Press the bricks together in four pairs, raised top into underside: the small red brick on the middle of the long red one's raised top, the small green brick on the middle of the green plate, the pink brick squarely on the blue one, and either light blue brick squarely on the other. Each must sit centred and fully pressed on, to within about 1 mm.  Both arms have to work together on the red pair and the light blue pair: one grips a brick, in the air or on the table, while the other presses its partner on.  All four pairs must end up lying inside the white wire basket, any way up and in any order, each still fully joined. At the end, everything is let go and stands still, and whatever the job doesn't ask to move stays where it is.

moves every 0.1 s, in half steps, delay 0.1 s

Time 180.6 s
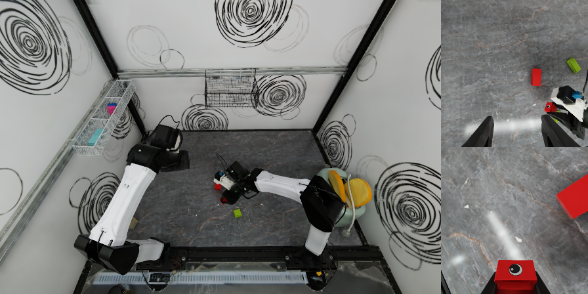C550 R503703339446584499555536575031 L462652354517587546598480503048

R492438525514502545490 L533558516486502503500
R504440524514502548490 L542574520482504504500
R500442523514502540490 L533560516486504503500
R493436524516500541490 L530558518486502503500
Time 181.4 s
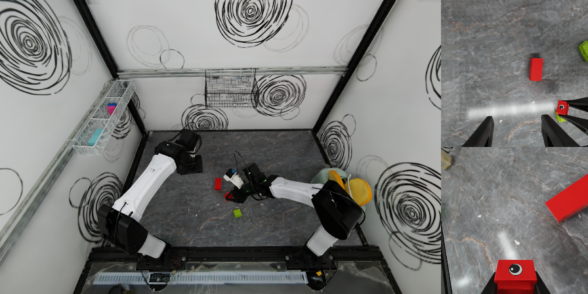C550 R508700341425567505546546576031 L472671357514595529599484501048

R501434521524494544490 L537562514484504504500
R513436521525494545490 L544576516480506506500
R507436521523496537490 L533558513484506504500
R503432520527492538490 L533558513486506506500
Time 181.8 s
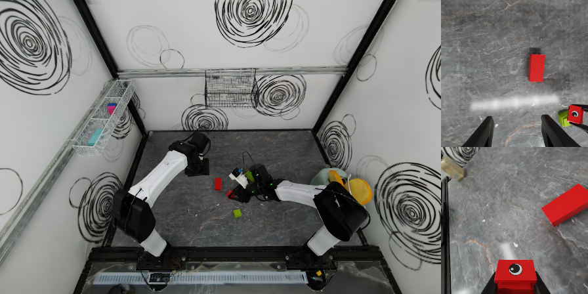C550 R511699343418556507540548578031 L478681359512597520599488500048

R504430518531490540490 L538556513486506506500
R516434518531492542490 L547572516483506508500
R511438517528492534490 L535554513486504506500
R510434516533490535490 L534552514487504507500
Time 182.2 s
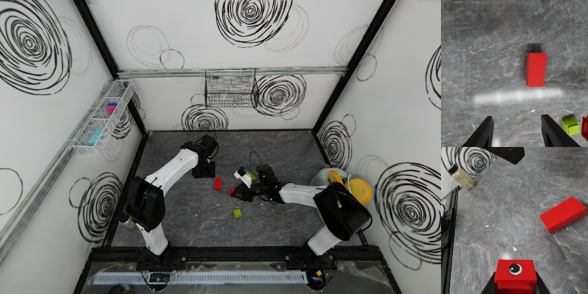C550 R514697344411545509533548581031 L483692360508599512600492497048

R511432517534490537490 L538548516487506507500
R521438516535490538490 L547564521484506510500
R516446513530490530490 L534554508486506508500
R520446514535488533490 L531552506484504510500
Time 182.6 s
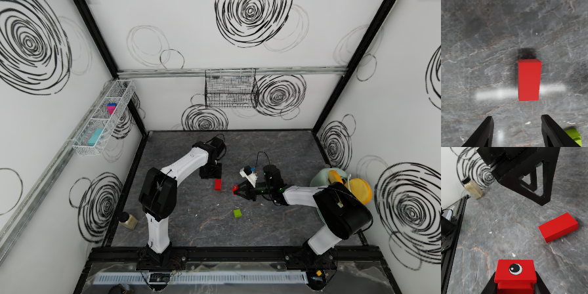C550 R516693346406532511525543587031 L490700363505600506600496495048

R525448514540486534490 L531540508487504510500
R525456511535488530490 L527530510489502508500
R530450510542484528490 L511526497489502508500
R531442508547482530490 L496514490492500508500
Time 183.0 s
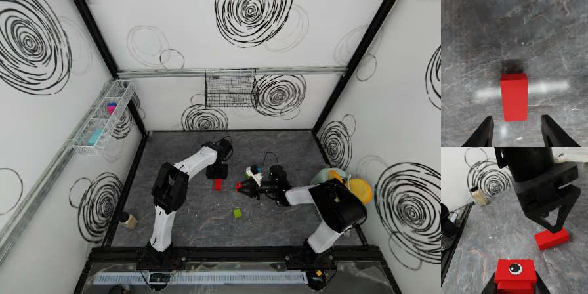C550 R520691349403520510517536592031 L495705366503600503600497493048

R528450506542484525490 L493504490494500506500
R528458503541486521490 L493502493494500506500
R523458497538486518490 L493504493494500506500
R525460500537486517490 L493502493494500506500
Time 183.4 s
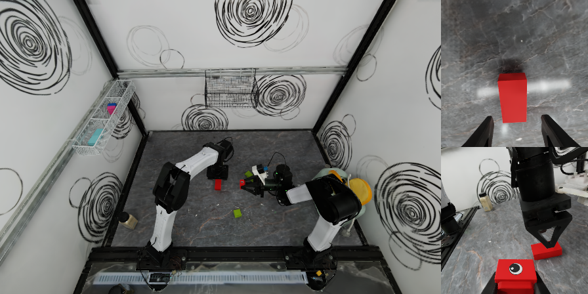C550 R524688351401509507509522597031 L495705365503600502600498493048

R525464500533488513490 L494504494496500504500
R520468500527490510490 L494506497
R517468500527492510490 L494506497
R520472503525492508490 L497504497
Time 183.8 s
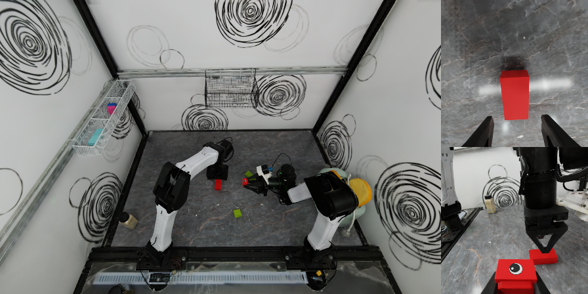C550 R526685351400504503504512599031 L494705365501600500600499493048

R521474507525494508490
R518472507523494508490
R511472506520496506490
R507474504516498504490
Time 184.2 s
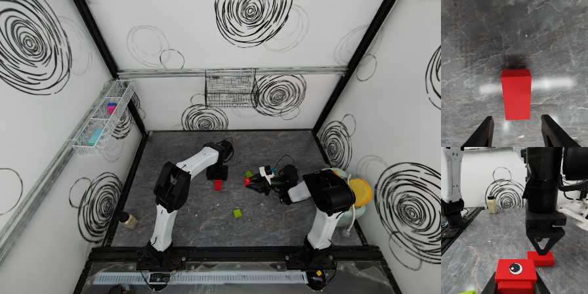C550 R529685351400501501501506600031 L494706364501600500600499493048

R506474506511500503490
R506476506511500503490
R507476507511500503490
R506476506511500503490
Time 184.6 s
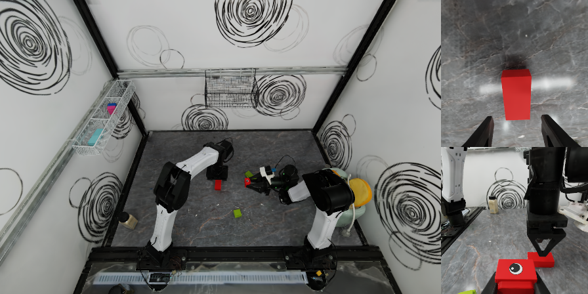C550 R529685351400501500500504600031 L494706364501600500600499493048

R504480504508500503490
R501486501
R500492500
hold
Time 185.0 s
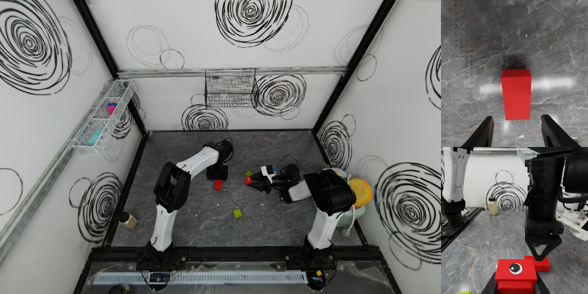C550 R529682351400499500500500600031 L494706364501600500600499493048

hold
hold
hold
hold
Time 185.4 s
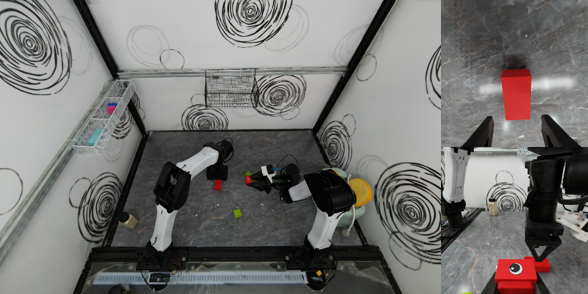C550 R529682351400499500500500600031 L494706365501600500600499493048

L501514501
L501526501500498500500
L500528500
L499534499
L499536499
L499538496
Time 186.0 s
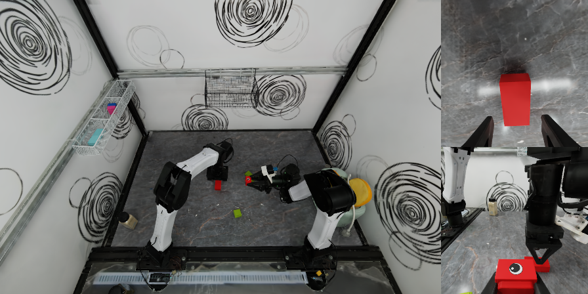C550 R529682351400499500500500600031 L494708365501600501600499493048

L499538496
L499532496
L497530497
L497532497
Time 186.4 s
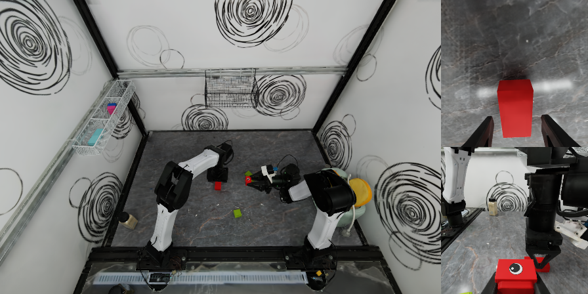C550 R529682351400499500500500600031 L494711365501600501600499493048

L496532496
L497528494
L497522494
L497516494
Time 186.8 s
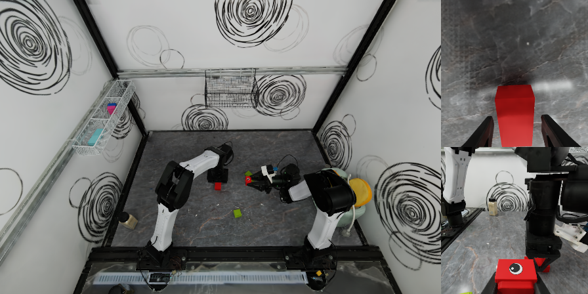C550 R529682351400499500500500600031 L494713365502600501600499493048

L496516493
L494516492496498504500
L496514493
L496510496
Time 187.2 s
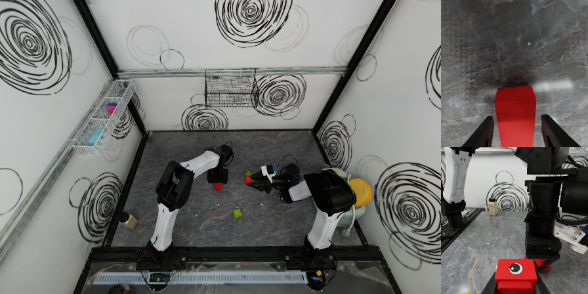C550 R529682351400499500500500600031 L494715365501600500600499494048

L499504499
hold
hold
hold
L500498500500500500460
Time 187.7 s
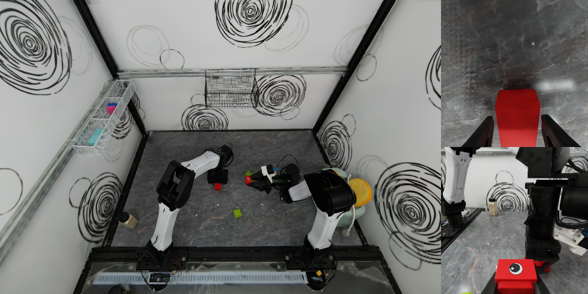C550 R529682351400499500500500600031 L494715365500600500600500494048

L500500500500500500460
L500500500500500500471
L500498500500500500471
L500500500500500500471
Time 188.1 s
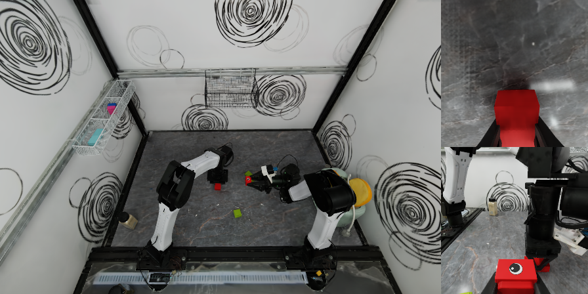C550 R529682351400499500500500600031 L494715365500600500600500494030

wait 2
L501478499501502496490
L501456499501502493490
L503444497507504479490
L508432497513506465490
L511428500520510452490
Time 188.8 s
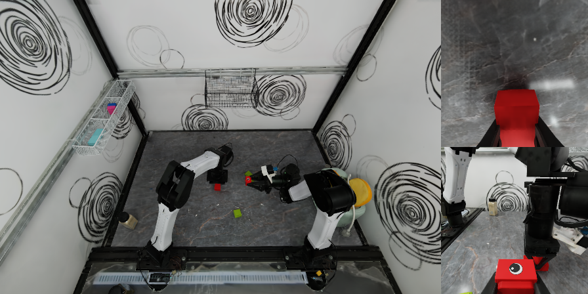C550 R529682351400499500500501600031 L493714363503600500600497494030

L516430510525512446490
L521438516530514445490
L528444517531518443490
L533442518534520443490
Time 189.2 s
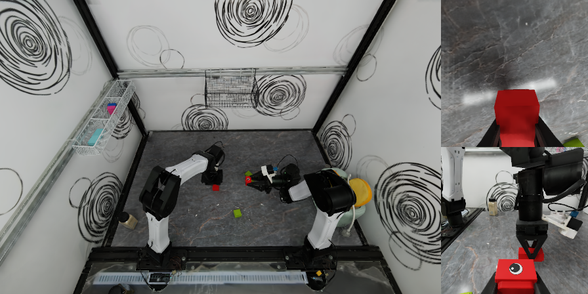C550 R529682351400499500500501600031 L492709360524597506597477491030

L533436521537522443490
L534432523541524445490
L534430523544526445490
L534430520545526446490
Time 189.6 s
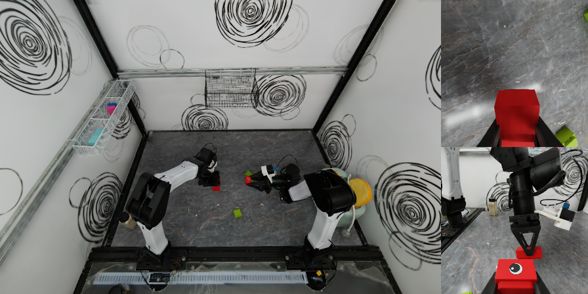C550 R529682351400499500500501600031 L493706360544589514589459482031

L533428518547528448490
L533426518549528448490
L534422517552528448490
L533422516554530449490
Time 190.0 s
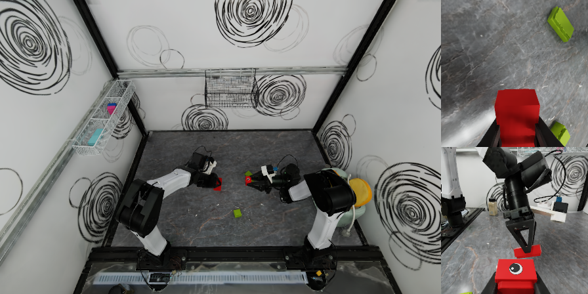C550 R529682351400499500500501600031 L495704359562576520578445469031

L533418516555530450490
L531416514559532452490
L530416510561532453490
L530414507564532456490
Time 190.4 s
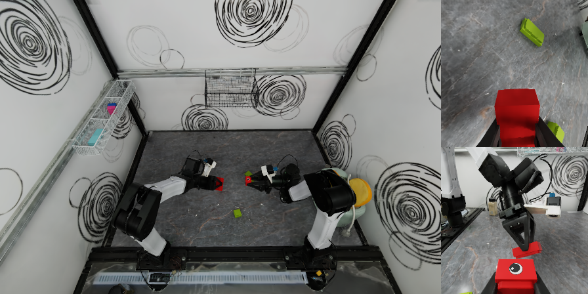C550 R529682351400499500500501600031 L497702358576560524563439453031

L528412506565532458490
L525410503566532459490
L524414501568534460490
R496500499 L521420499568534463490
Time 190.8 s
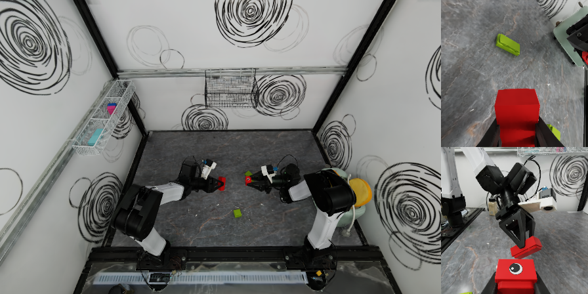C550 R529682351400499500500501600031 L500697357587542525548441435031

R492500497 L520428494566534465490
R484498496 L517434489566532467490
R477498494500502497490 L517434486568532469490
R472496494 L514432486569532470490
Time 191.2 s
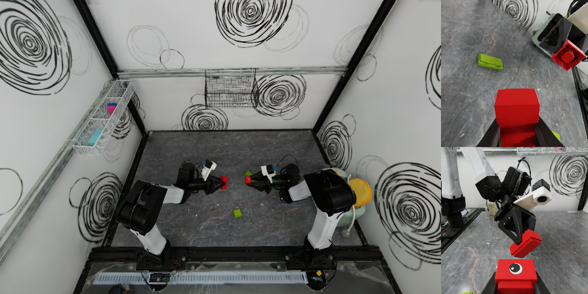C550 R529682351400500500500502600031 L502694356594526521532450419031

R466492494 L513432484571532472490
R469492497 L511434480571532475490
R469494500 L510436476572532476490
R467492501 L513440476571530477490
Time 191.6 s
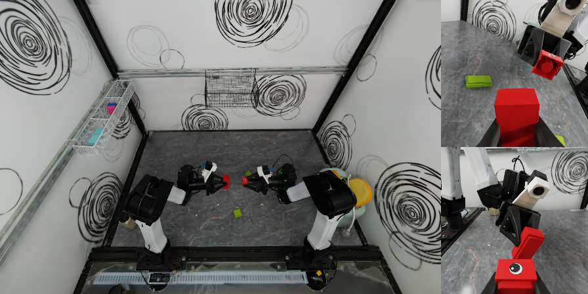C550 R524683350400501500500503600031 L505690355598512514517467407031

R467492501 L517442475572530479490
R475492503 L513448479559522483490
R483494503 L517450486549516487490
R489496503 L520454489540512489490
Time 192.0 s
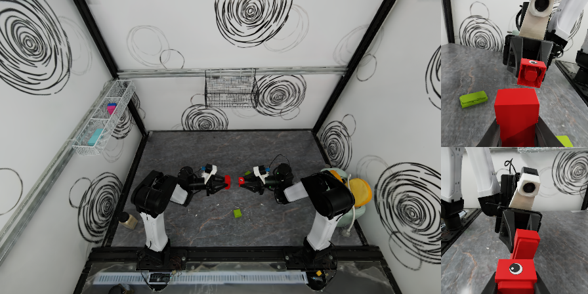C550 R521682350400501500500502600031 L506687353600504507507484402031

R489496500 L521462493533510493490
R487496499 L520468494527508493490
R487496499 L518470499525508494490
R486496500 L520472500524506493490
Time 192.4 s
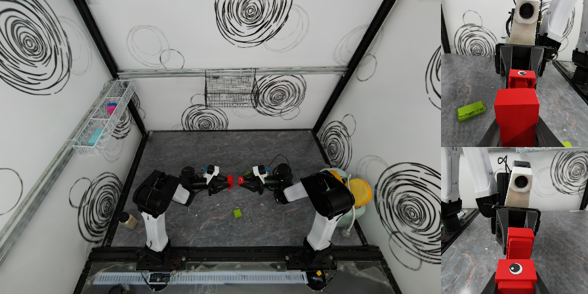C550 R521682351400501501501502600031 L510685352600502503503489401031

R487496499 L516474501523504494490
R489496500 L508478500520502494490
R490498499 L504476501520502494490
R492498500 L503476503520502494490
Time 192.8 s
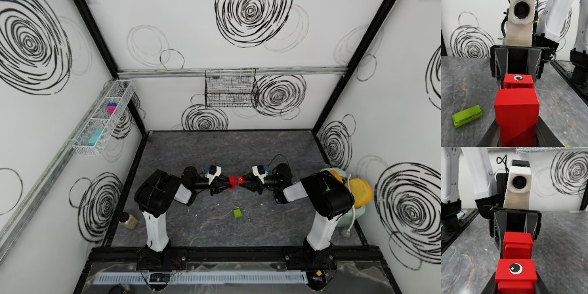C550 R520682351400501501501502600031 L511685352600502502502491400031

R492498497 L503476503520502494490
R493498499 L503476503520502494490
R496500499 L501478501517502494490
L500484500511502497490
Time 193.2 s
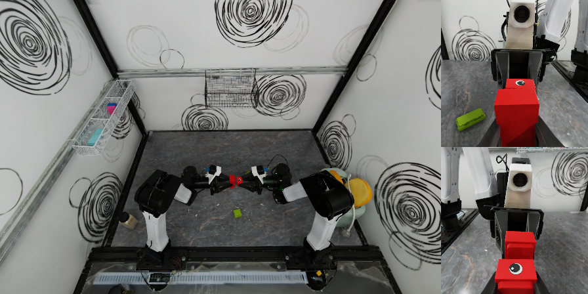C550 R519682350400501501501501600031 L512683352600500502502496400031

L500492497507502499490
L500496500
hold
hold
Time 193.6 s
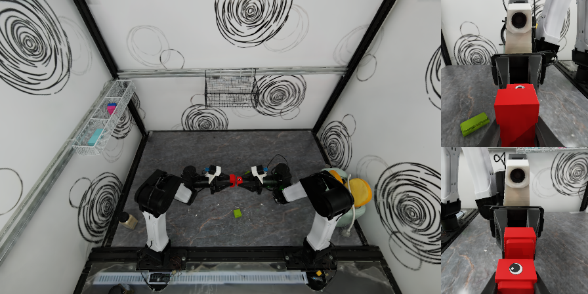C550 R519682350400501501501501600031 L512682353600499502502500400031

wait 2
R496500504
R490500507
R492500508
R496504504
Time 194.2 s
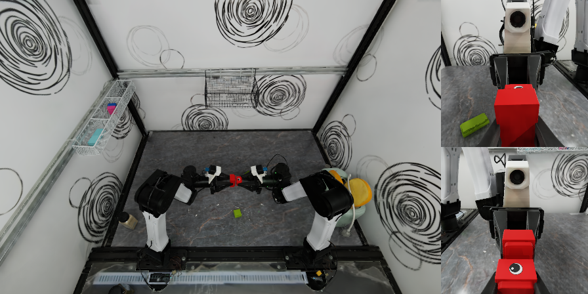C550 R518681351400500500500500600031 L512682352600499501501500400031

R500506503
R501506501
R501506501
R501506501
R501506501
R501506501
R500504500
hold
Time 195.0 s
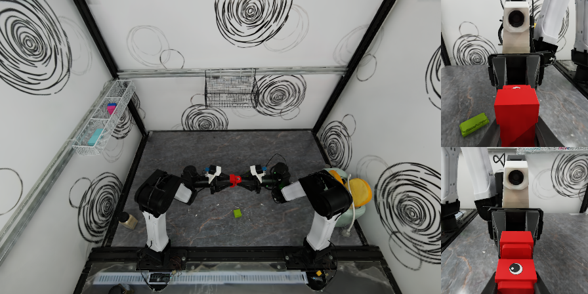C550 R518681351400501501501500600031 L512682352600499501501499400031

hold
hold
R497500497
R493500496
R492500497
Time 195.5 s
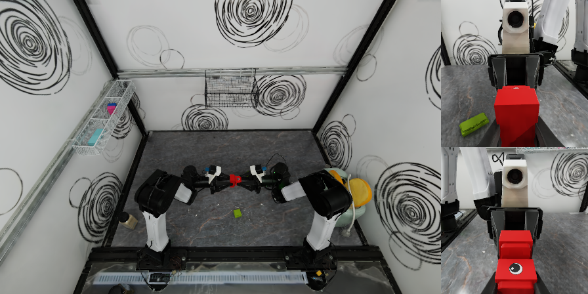C550 R518681352400501501501501600031 L512682352600499501501499400031

R492500497
R494500494
R496500493500498500490
R494502494
R494504497
R494502500500502500490
R494500503500504500490
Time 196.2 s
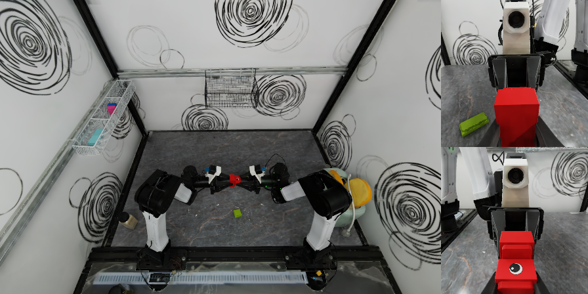C550 R517682351400501501501501600031 L512682352600499501501499400031

R494494503
R494492503
R494492497501500501490
R494490494501498501490
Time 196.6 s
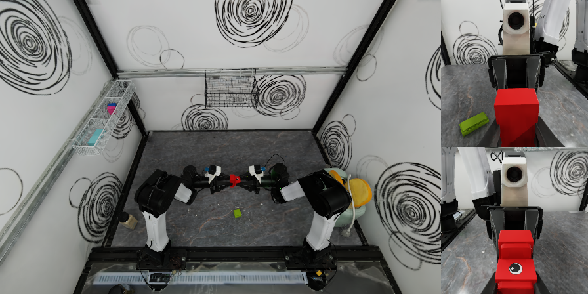C550 R517682352400501502502501600031 L512683353600499501501499400031

R494492492
R494494492503496500490
R493496493
R493498496501498501490
R493496496
R492494497
R490496496
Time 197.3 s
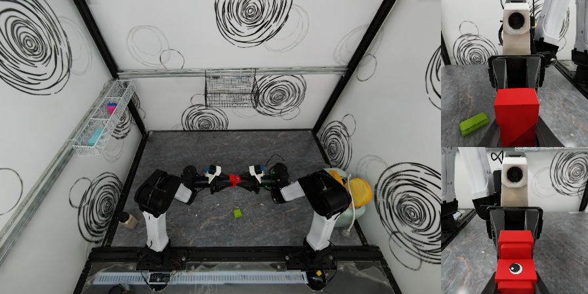C550 R517682352400501502502501600031 L512682353600499501501499400031

R487496496
R484496496
R479496496
R476496496
R475496494 L503500497
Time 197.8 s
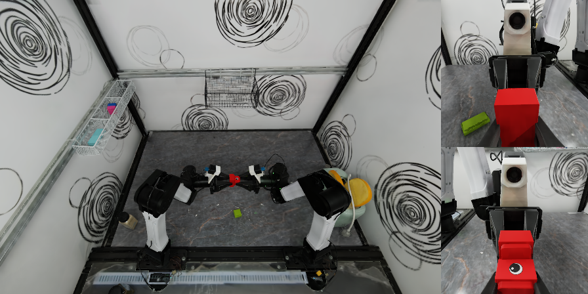C550 R516682352400501503503500600031 L511682353600499502502499400031

R476498493 L504500496
R479498490 L506500494
R486498489 L504500493
R493498490 L504500493
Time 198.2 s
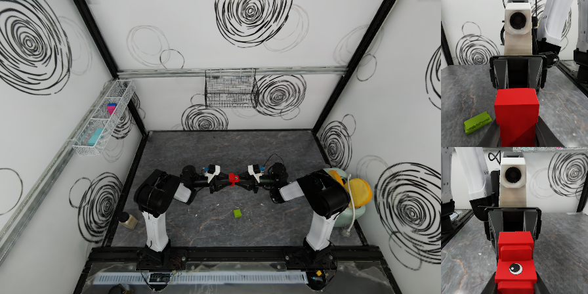C550 R515682352400501503503500600031 L511682353600499502502500400031

R501498490 L504500493
R504498490 L504500493
R504498490 L503500494
R501498493
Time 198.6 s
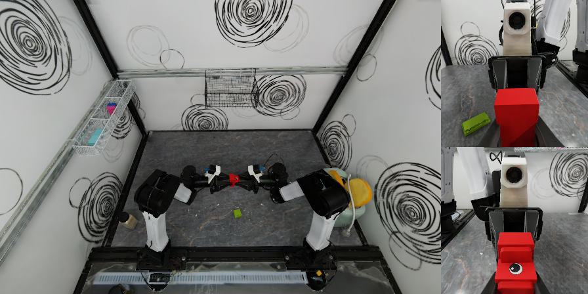C550 R516682352400501501501500600031 L512682353600499501501500400031

R500498494
R500498494
R500498494
R500498494
R501498496
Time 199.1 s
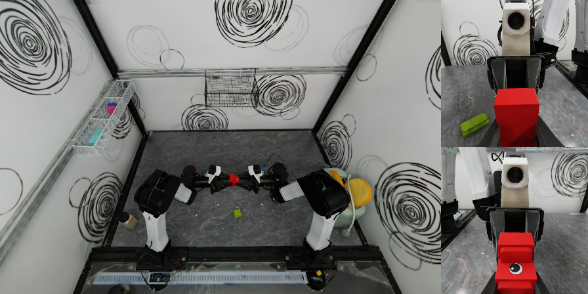C550 R516681352400501501501500600031 L512682352600499501501500400031

hold
hold
hold
hold
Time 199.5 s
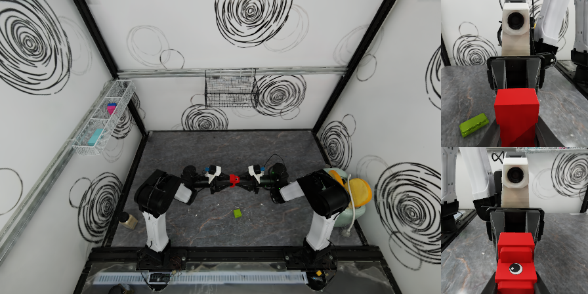C550 R516682351400501501501500600031 L512682352600499501501500400031

hold
R499498499500502500519
R499500499500502500519
R500500500500502500517
L497506506
R500496503 L497510506
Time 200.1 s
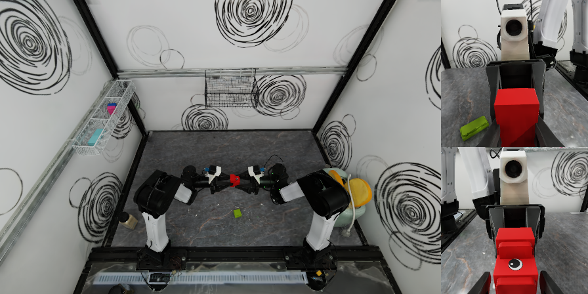C550 R516682351400501501501501600048 L512681352600498500500502400031

R501496501 L497510506
R501496501 L499510504
R501496501 L500510503
R524498501 L477500503496496501490
R549500501499500499500 L456488501496494501490
R551504494489502497500 L436466501494486503490
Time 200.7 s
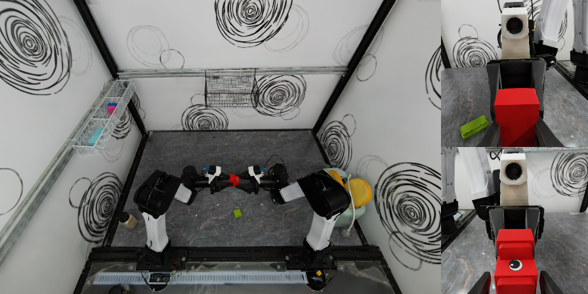C550 R518682351400501503503501600048 L510682352600499502502500400031

R541506490480502494500 L431442499496480501490
R524512482473500493500 L434434496496476501490
R513516482469502492500 L435440497493472501490
R508522483465504490500 L435452500487470504490
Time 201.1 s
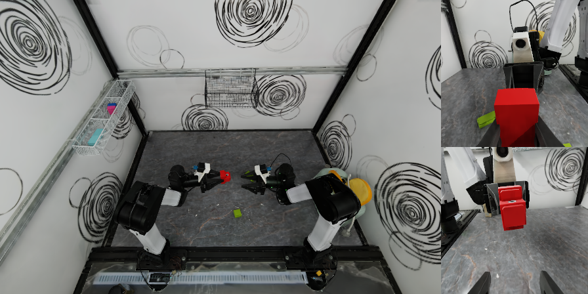C550 R523681350400503505505509599048 L499669351599498513513502401031

R507524487462506490500 L435458506484466504490
R503526489462508490500 L435458506483466506490
R501526490462508487500 L434464507482464504490
R500526489462508487500 L434468507480464506490
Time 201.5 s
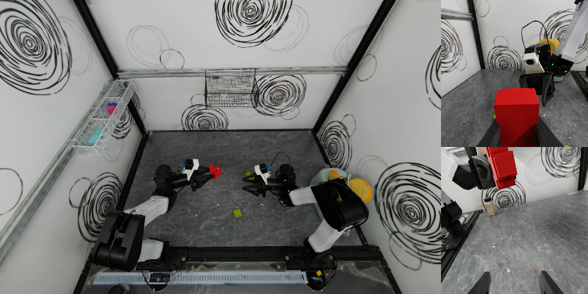C550 R524683348401509508510525596048 L488658350595499530530501405031

R496524484463508486500 L434468510480464506490
R496526484463508486500 L434462510482464504490
R496530484463508486500 L434454513484466504490
R496530484463510483500 L434448513486466506490
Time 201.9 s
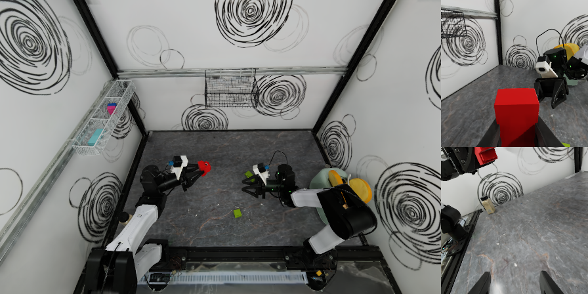C550 R524684346402516511516539591048 L477650350588502547547497412031

R497530483463510483500 L432448511486466506490
R496526484465510482500 L434452510487466504490
R497524486466510480500 L434454510487466504490
R496524487466510480500 L432452511487466504490
